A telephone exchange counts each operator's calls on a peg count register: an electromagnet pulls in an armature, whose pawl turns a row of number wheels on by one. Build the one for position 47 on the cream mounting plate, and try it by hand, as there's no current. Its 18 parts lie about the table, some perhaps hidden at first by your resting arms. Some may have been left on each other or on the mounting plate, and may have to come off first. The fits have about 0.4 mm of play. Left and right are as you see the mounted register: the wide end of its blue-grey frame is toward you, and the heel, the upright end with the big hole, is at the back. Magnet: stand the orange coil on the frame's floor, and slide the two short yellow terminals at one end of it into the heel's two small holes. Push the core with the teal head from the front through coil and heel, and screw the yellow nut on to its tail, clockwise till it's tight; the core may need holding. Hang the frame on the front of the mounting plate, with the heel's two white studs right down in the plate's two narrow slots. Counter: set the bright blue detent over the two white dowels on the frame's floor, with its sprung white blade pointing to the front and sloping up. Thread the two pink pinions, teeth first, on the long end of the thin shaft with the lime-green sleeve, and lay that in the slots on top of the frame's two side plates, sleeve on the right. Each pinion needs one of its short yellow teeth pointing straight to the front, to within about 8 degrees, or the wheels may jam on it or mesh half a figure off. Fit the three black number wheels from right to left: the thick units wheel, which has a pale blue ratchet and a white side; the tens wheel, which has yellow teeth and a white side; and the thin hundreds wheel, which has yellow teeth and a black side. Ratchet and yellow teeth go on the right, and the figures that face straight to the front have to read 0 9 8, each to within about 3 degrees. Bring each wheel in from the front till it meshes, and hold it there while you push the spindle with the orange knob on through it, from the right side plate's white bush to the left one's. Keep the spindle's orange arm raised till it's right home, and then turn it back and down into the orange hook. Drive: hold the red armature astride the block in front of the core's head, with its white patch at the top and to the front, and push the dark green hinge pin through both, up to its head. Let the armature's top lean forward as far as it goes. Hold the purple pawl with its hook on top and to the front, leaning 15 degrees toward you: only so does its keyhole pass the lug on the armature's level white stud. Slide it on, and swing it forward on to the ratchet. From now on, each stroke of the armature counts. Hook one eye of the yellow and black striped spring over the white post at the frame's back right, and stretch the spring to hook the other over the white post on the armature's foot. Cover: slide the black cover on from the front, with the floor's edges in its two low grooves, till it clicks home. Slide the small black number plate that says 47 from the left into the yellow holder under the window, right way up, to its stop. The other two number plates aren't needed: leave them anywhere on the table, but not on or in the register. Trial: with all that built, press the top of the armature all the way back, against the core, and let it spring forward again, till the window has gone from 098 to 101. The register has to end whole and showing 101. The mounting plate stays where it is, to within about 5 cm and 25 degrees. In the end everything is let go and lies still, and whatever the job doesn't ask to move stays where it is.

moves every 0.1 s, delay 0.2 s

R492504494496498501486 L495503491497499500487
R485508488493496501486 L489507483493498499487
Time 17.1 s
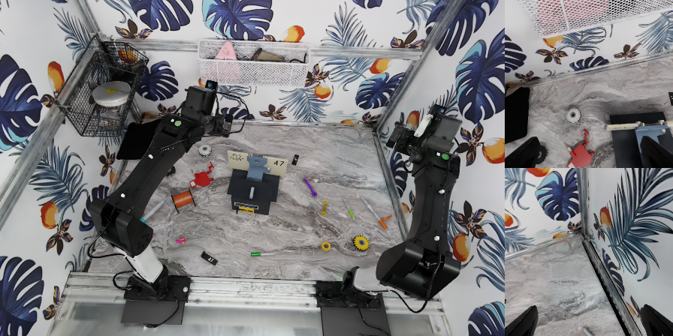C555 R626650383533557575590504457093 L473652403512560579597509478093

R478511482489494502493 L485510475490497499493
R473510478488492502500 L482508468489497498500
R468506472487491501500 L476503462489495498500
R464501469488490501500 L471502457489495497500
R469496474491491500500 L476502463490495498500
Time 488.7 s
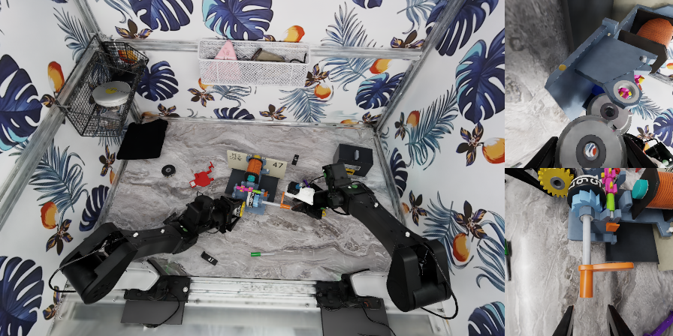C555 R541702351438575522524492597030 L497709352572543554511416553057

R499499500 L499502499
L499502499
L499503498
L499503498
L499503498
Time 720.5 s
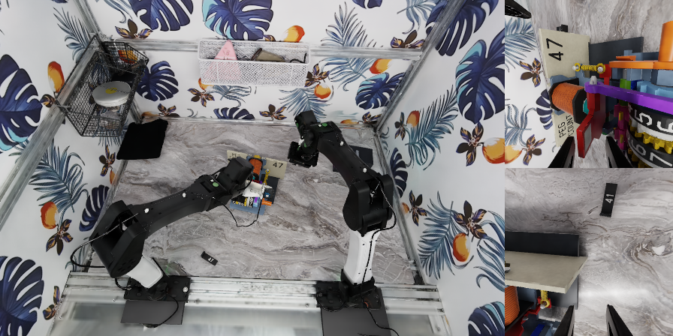C555 R549699394486596525596519479029 L500694372533573560480568429028

R545497508503498493500 L493481491497493488472
R543497509503497493500 L493487492496491486490
R544498509503497493500 L492494492495490485500
R544497509504498493500 L492501491494490486500
R543497510504498493500 L494504492494491486500
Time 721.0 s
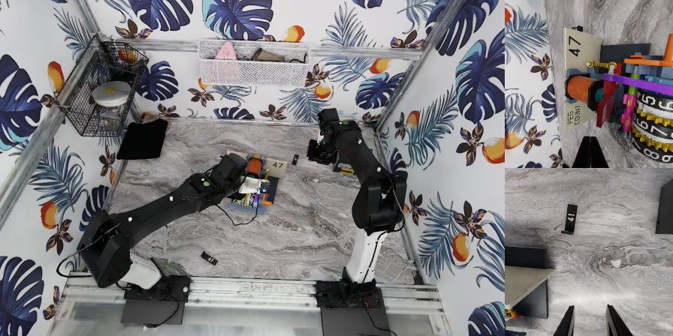C555 R567699397492596527597514480029 L498686370536569562494568427000

R543497510504498493500 L496502493494491485500
R544497510504498493500 L496501494495490484500
R543497511504498494500 L496500494495491484500
R544498512504498494500 L496500493495491484500
R544498513504498493500 L496500494495491484500
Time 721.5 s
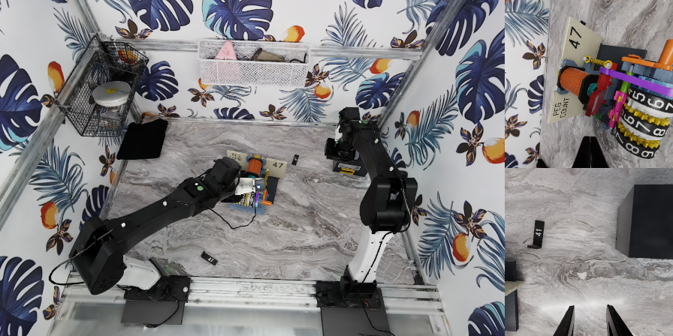C555 R584698400497595530598509481029 L495689367537570561513562422000

R541499514503498494500 L496500494496491485500
R542502514502499494500 L496500494496491485500
R543507515501500494500 L496500494496490484500
R542512513500501495500 L496500494496491484500
R529513509499501496500 L495501494495489483500
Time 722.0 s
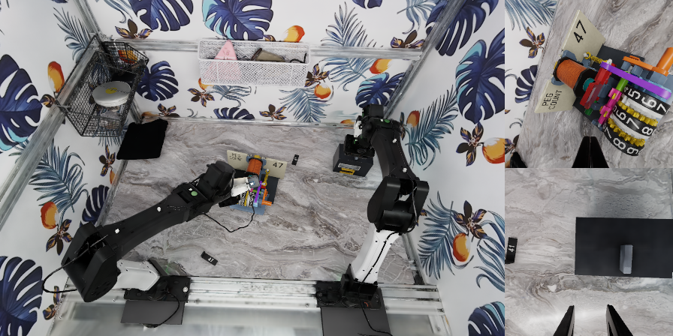C555 R602694404503593537598504481029 L492691365540568561531553421000

R515512506 L495501493494488481500
R505510505 L494502492493487480500
R501509505 L493502492493486479500
R501509505 L493502492493486479500
R501510504 L493502493493486479500
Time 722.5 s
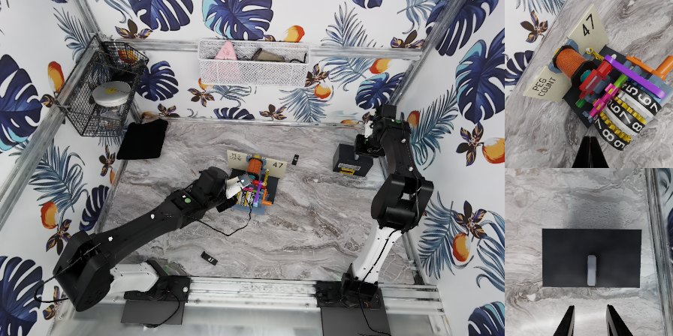C555 R609695404506593537598502479029 L489693362542566562552539424000

R501509504 L493502493493486479500
R500506502 L493502493493486478500
R499503501 L493502493494486478500
L493502493494486479500
R499499501 L494502493494486479500
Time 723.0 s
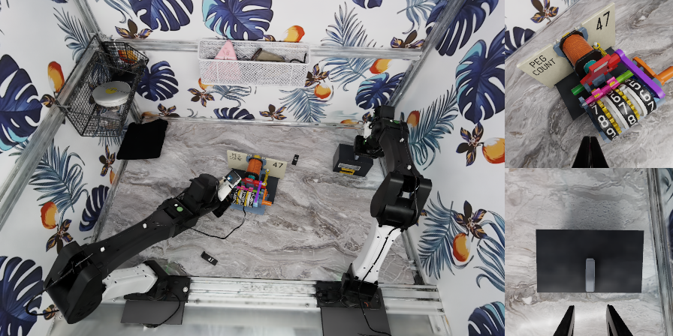C555 R610698405507593535598501479029 L485696359545562564572517433000

L493502493493486479500
L492503493493486479500
L492503494493485479500
L492503493493485479500
L492503493493485479500
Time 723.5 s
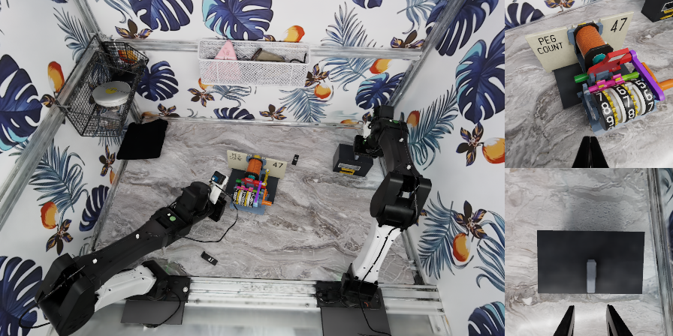C555 R610698405507593535598501479029 L481698356546559566585494447000

L491504494494485480500
L490504494494485480500
L490505494493485480500
L490504494493485480500
L490505495494485481500
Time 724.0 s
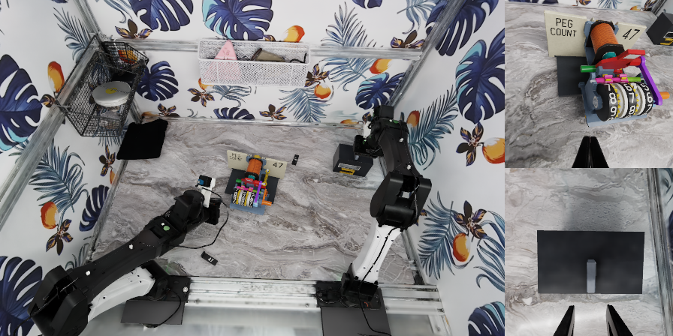C555 R610698405507593536598501479029 L478700353547555569588469465000

L489506494494485481500
L488507494493484482500
L488506495493484482500
L488506495493484482500
L487509494493485483500
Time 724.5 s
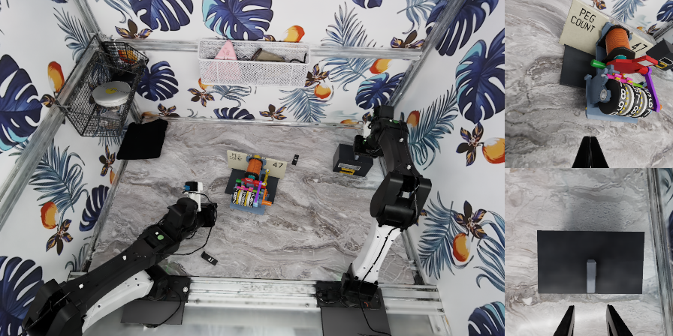C555 R610698405507593536598501479029 L475701350547552572583447484000

L490508496495488488500
L490508496495489490500
L491508496495490490500
L490510494495490490500
L490512493494490491500
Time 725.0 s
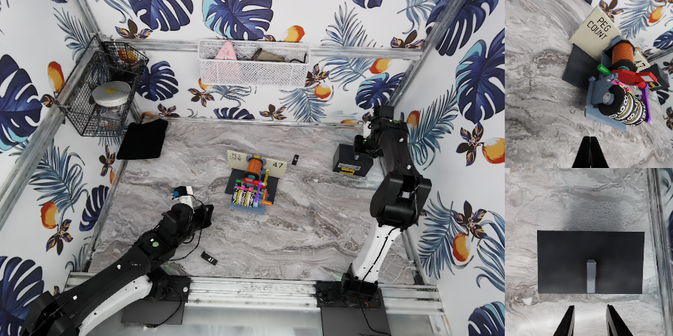C555 R610698405507593536598501479029 L472702349545549575573432500000

L490510493495490490500
L492510494495491492500
L493511495496494495500
L495510497497496499500
L497508497
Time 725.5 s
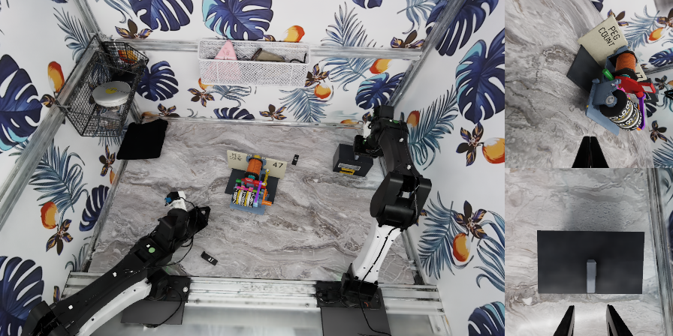C555 R610698405507593536598501479029 L469703347543546577563423511000

L497508497
L498507497
L498506498
L499503499
hold
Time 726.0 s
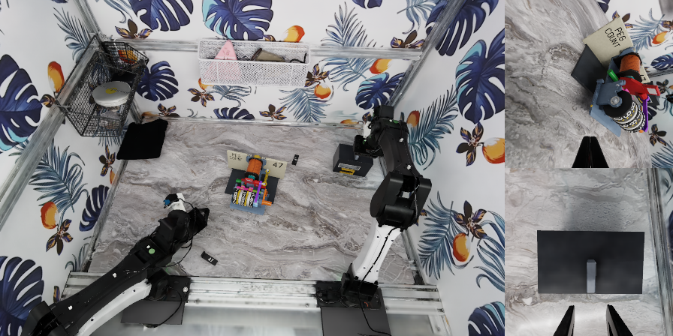C555 R610698405507593536598501479029 L468704347542548577563423513000

hold
hold
R501507506
R503513512500501500500
R503517515
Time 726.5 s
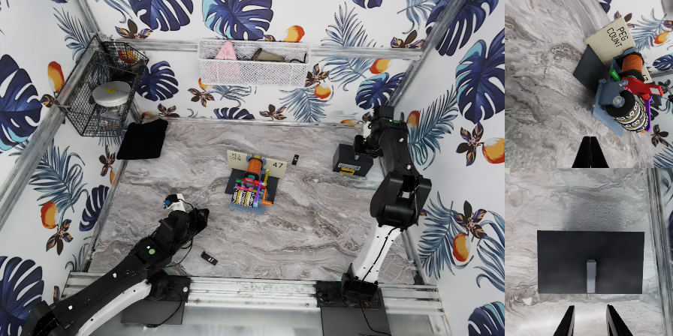C555 R610698406507593536598501479029 L468704347541548577563424513000

R503515513
R502511510
R502507509
R502506509
R502507508
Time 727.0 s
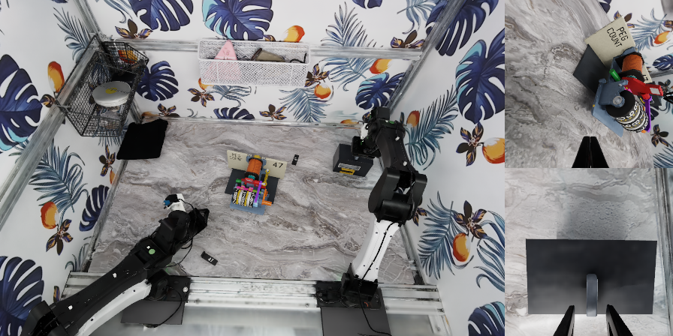C555 R610704409506594534598501479029 L468704347541548577563424513000

R502509506501502500500
R501510505
R501511505
R501511504
R501510502
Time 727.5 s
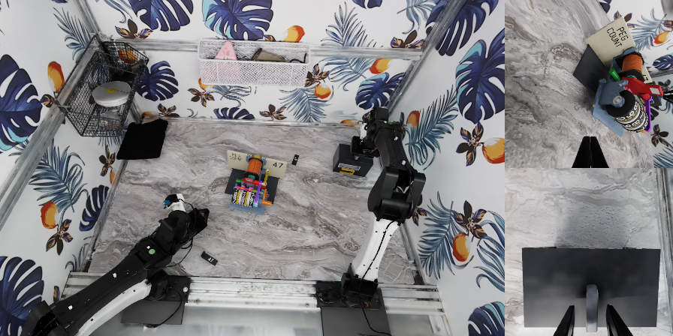C555 R611706411507593535598501479029 L468704347541548577563424513000

R500509500
R500507499
R500508499
R500507498
R500506498
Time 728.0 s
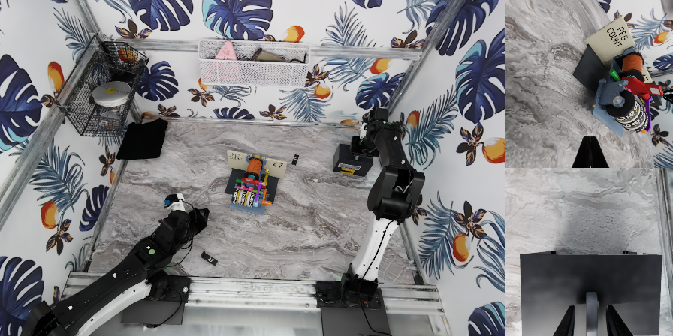C555 R611707412507593536598501479029 L468704347541548577563424513000

R500503499
hold
hold
R499500500499499500471
R499499500499499500471
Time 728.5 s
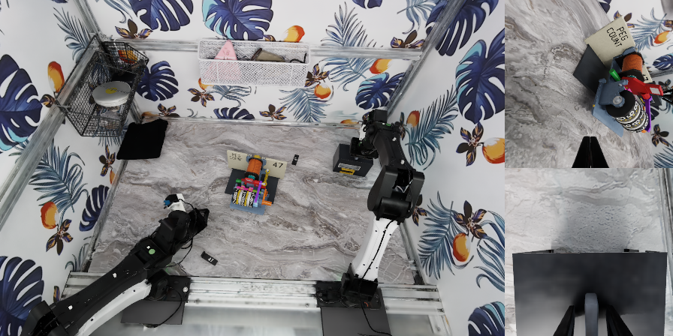C555 R611708411507593535597501478029 L468704347541548577563424513000

R499499500499499500489
R499499500499499500491
R499499500499499500491
R499499500500499501491
hold
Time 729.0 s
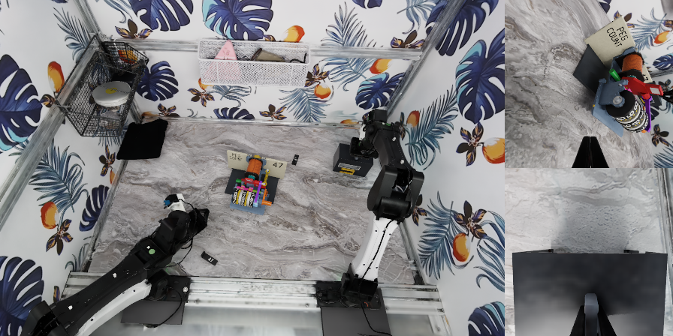C555 R611708412508593535597500477010 L468704347541548577563424513000

hold
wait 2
R499495498499500500491
R499490496
R499484497
R500480500
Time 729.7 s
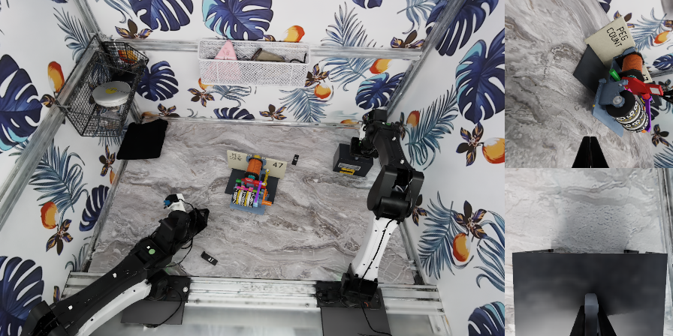C555 R611708411508594533597500478010 L468704347541548577563424513000

R500476504
R501475505503500500490
R500483504
R500489502
R500494501
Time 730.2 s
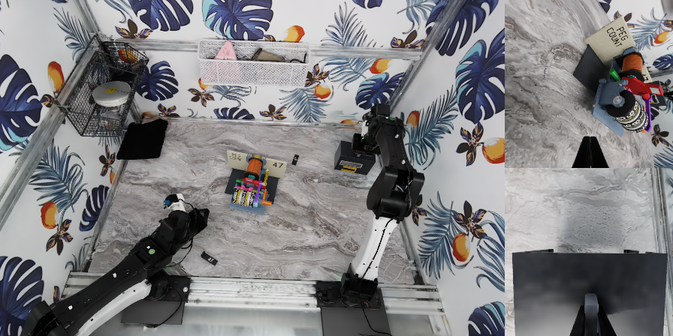C555 R611702411507594533597500478010 L468704347541548577563424513000

R500495503
R501494504503500499490
R501493505503500499490
R501493505503500499490
R501493505503500499490
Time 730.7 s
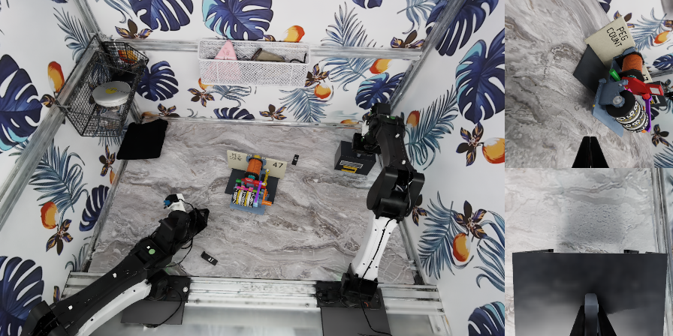C555 R611702410507595531597500478010 L468704347541548577563424513000

R501495504
R500496503
R500497502
R500497501
R500497500
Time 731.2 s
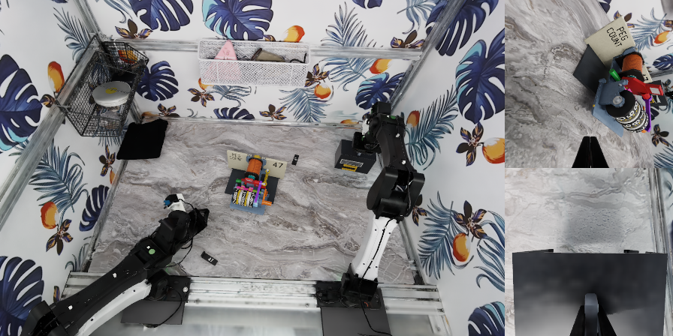C555 R611701411507594533597500478010 L468704347541548577563424513000

R501498500
R501498500
R501498499
R501498499
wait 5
R490497490502501500490
R479495480503502500490
R471494469503502500490
R469489469504503500490
R478489479504504500490
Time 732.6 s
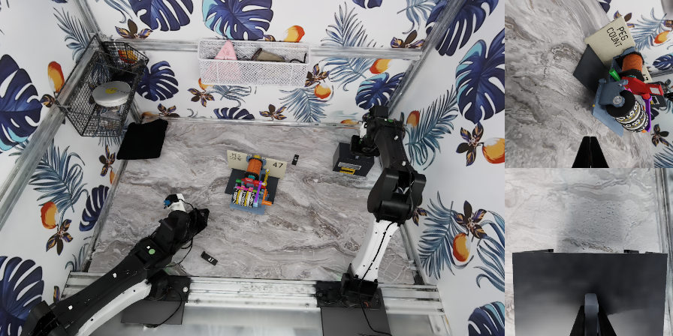C555 R606702405507594532598500479010 L468704347541548577563424513000

R482494478503505500490
R481499475501505500490
R483502474499505500490
R480499473500504500490
R479498472501505500490
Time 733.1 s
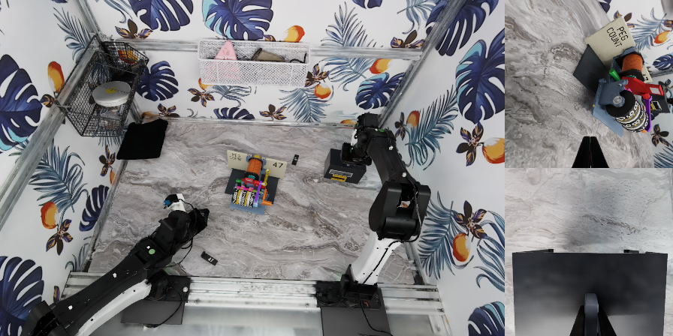C555 R595699395507594534598501479010 L468704347541548577563424513000

R483500473500505500490
R481499472500505500490
R481500471500505499490
R485502473499505499490
R483502472499505500490
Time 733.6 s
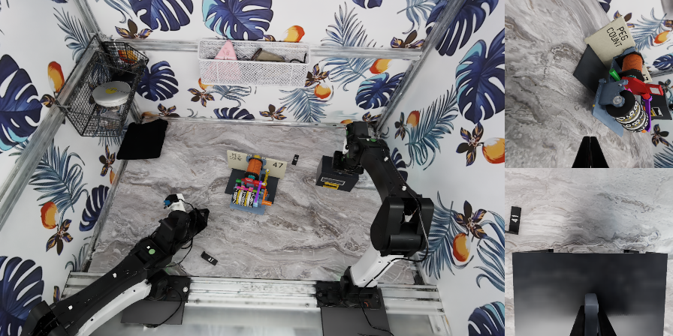C555 R585698385507593536598501478010 L468704347541548577563424513000

R482502470499506499490
R485504471498506499490
R483503469498506499490
R483503467498506499490
R487505470497506499490
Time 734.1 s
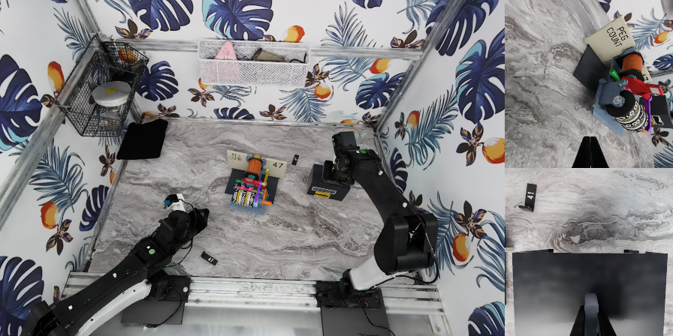C555 R576696375506593537597502478010 L468704347541548577563424513000

R486505468497506499490
R485505467498507498490
R488506469497507498490
R487506467497507498490
R487505467498508497490
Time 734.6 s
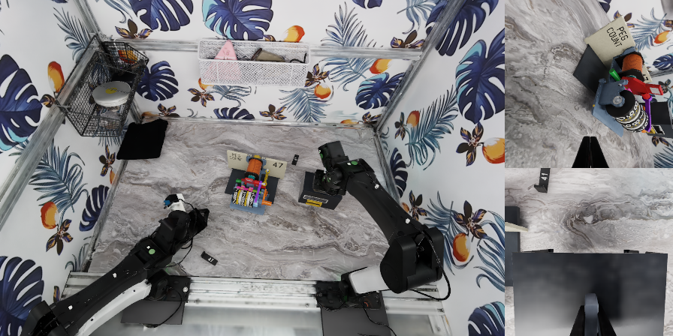C555 R565696364505593537598503478010 L468704347541548577563424513000

R490507470497507497490
R489506468497507497490
R489506467498508497490
R492507471498507496490
R491506469498507496490
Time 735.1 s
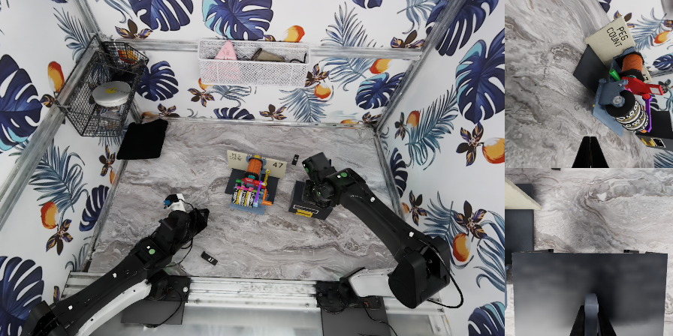C555 R556695354505593537597504476010 L468704347541548577563424513000

R491506469498509496490
R493506472498508496490
R492506470498508496490
R492506469499508495490
R494505473500507495490
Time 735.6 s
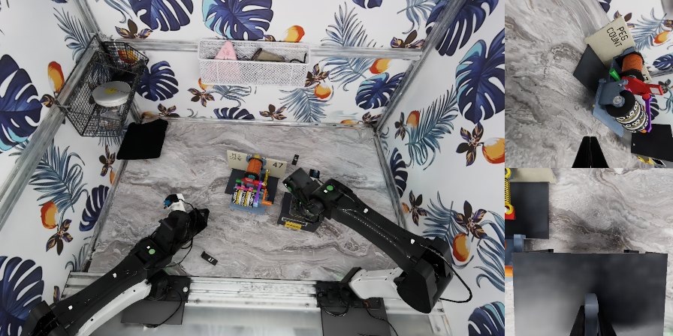C555 R546695343504593536597505475010 L468704347541548577563424513000

R492505474500507495490
R490504475500507495490
R492504480501506494490
R486503483500506494490
R481502487501506494490
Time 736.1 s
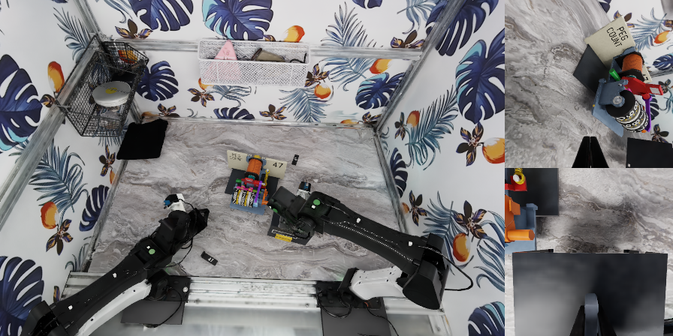C555 R536696331502594535597506477010 L468704347541548577563424513000

R485501491502505495491
R482502494502504495491
R480502498502504494490
R471502502502502494491
R469503505502502494491
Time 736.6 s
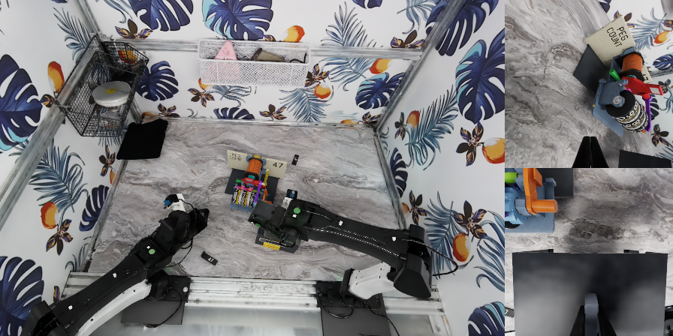C555 R525696327502594534597506476010 L468704347541548577563424513000

R473503508502503493491 L497501501500498500500
R474503510502503493491 L494502502499496500500
R475504511502503492491 L493505495499492500500
R476505511502502492491 L493507489499488500500
R476505511502502492491 L496510482499487500500
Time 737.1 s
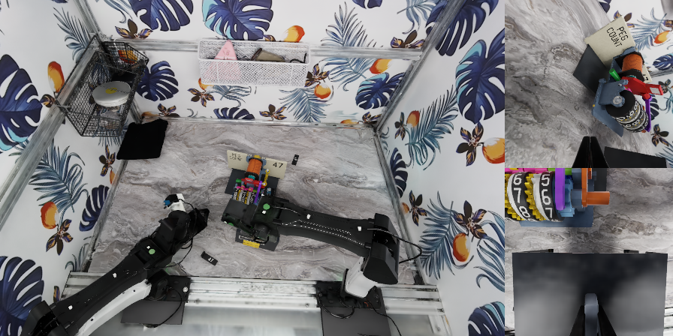C555 R508695330501594534597507477010 L468704347541548578563423514000

R476506511502502492491 L493512482499484500500
R481506513502502492490 L491513482499482500500
R487507515502502492490 L491511482500481499500
R500508515502502492491 L499512481500485499500
R508508517502502492490 L506511481501488499500
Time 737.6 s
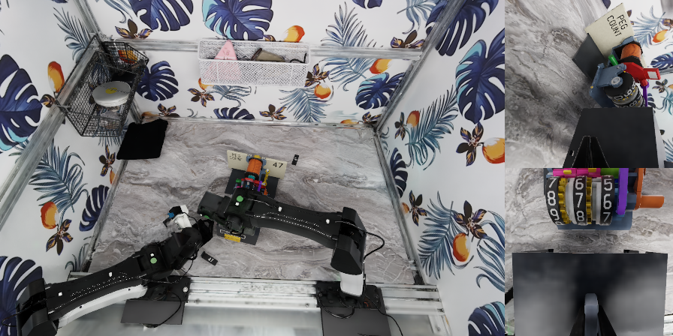C555 R494695334501594535597508477010 L474707336539547579560422517000

R507507515503502494490 L507504487502491497500
R504506514503502496490 L515500492502496495500
R504506510503501495491 L520495497502498494500
R506508508502501494491 L518493500502499495500
R507508507502501494491 L519496500502501497500
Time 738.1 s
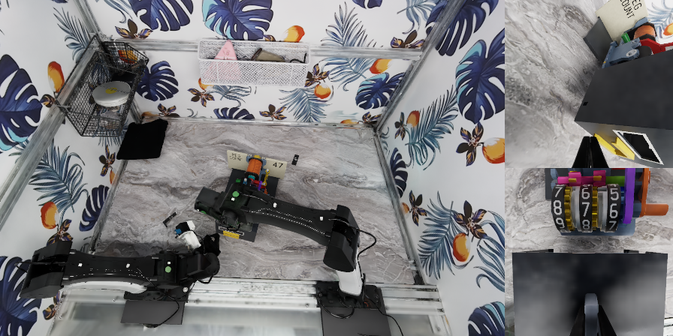C555 R494695336502594534597506476010 L479713328537549579561424519000

R507508507502501494491 L519497501502502497500
R507507506502501494491 L515496501502501498500
R506505505501501495491 L515499500502502499500
R505502502501501497491 L515499500502503499500
R503499501 L516499500502503499500
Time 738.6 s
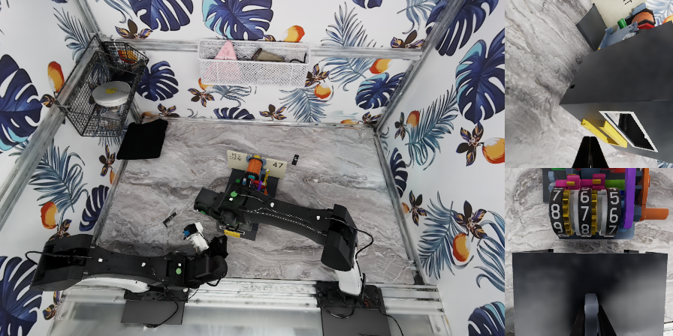C555 R495697338506593536597503476010 L484716327539549578562424517000

R502499500 L512498500
L510499500501502501500
L509500500
L509502500501502502500
L509502499501502502500
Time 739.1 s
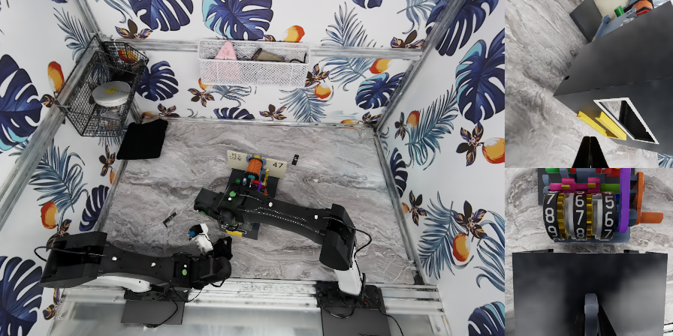C555 R496697338508593536597501476010 L488717327541548577562423515000

L509501499
L508499500
L506498501
L504496501
L503497501
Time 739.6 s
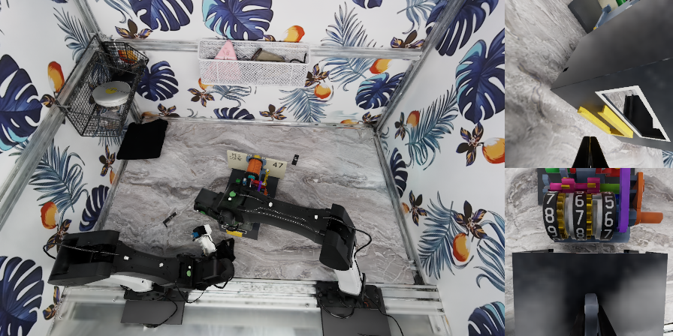C555 R496697338508593536597501476010 L490719326542549576563424514000

L502497501
L502498501
hold
hold
L498501500
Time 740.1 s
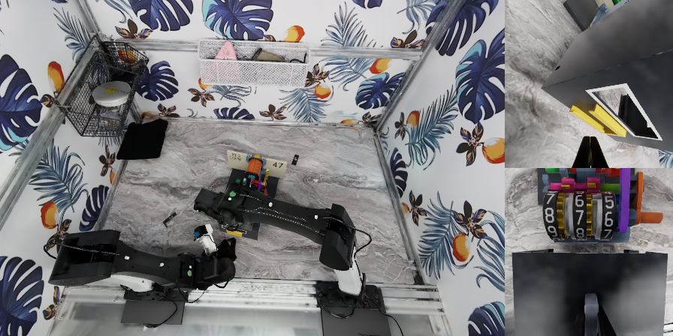C555 R496697338508593536597501476010 L491718326543548576563423513000

L498500500
L498500500
hold
hold
hold
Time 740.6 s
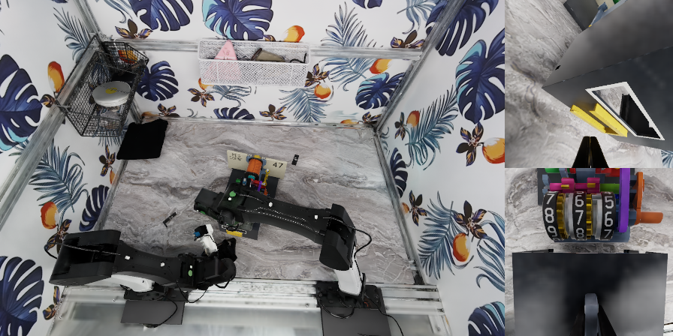C555 R496697338508593536597501475010 L491718326542549576564424513000

hold
hold
R501500502499499500490
R503500504
R504500506
R504500506499498500490
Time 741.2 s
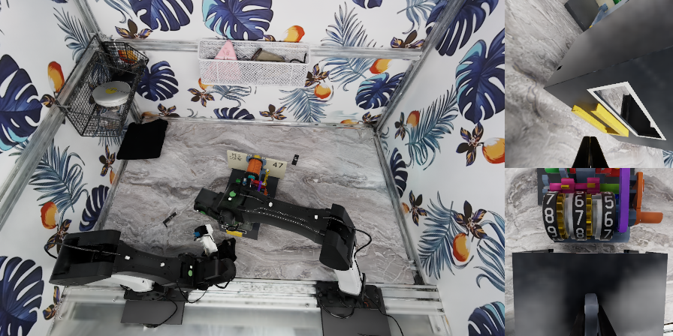C555 R496697339508593536597501475010 L491718326542549577564425513000

R503500503499497500490
R502500500498497499491
R501500499498497500490
hold
R501499498
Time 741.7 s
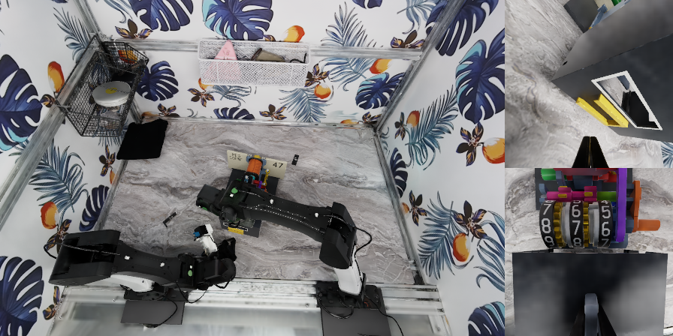C555 R497697341509593536597501475010 L491718326542549577564424513000

R501499498
R501499498
hold
hold
hold
